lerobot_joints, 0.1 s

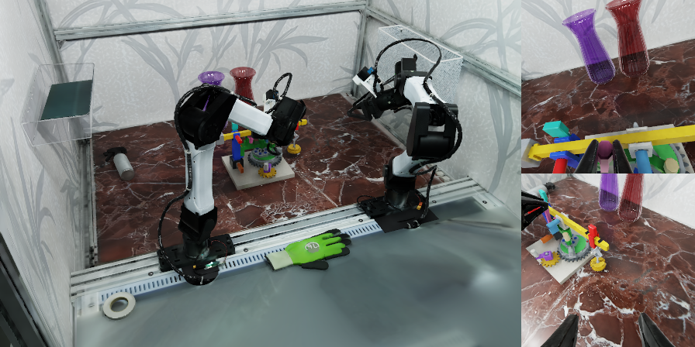R joints -24 49 46 -52 -52 -49, 235 -267 221, 64 58 -50, 67 -74 0, 52. L joints -62 96 58 -3 -62 -20, 317 26 176, 94 10 -31, 1 -96 -29, 14. Camera -805 397 861, 76 -26 -60, -32 -95 0
{"right_j1.pos": -24.0, "right_j2.pos": 49.4, "right_j3.pos": 46.1, "right_j4.pos": -51.6, "right_j5.pos": -52.0, "right_j6.pos": -49.1, "right_grip.pos": 55, "left_j1.pos": -61.6, "left_j2.pos": 96.0, "left_j3.pos": 58.3, "left_j4.pos": -2.7, "left_j5.pos": -62.5, "left_j6.pos": -19.7, "left_grip.pos": 14}

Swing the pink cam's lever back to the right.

{"right_j1.pos": -24.0, "right_j2.pos": 49.4, "right_j3.pos": 46.1, "right_j4.pos": -51.6, "right_j5.pos": -52.0, "right_j6.pos": -49.1, "right_grip.pos": 55, "left_j1.pos": -63.1, "left_j2.pos": 100.5, "left_j3.pos": 62.2, "left_j4.pos": -5.4, "left_j5.pos": -67.3, "left_j6.pos": -14.5, "left_grip.pos": 11}
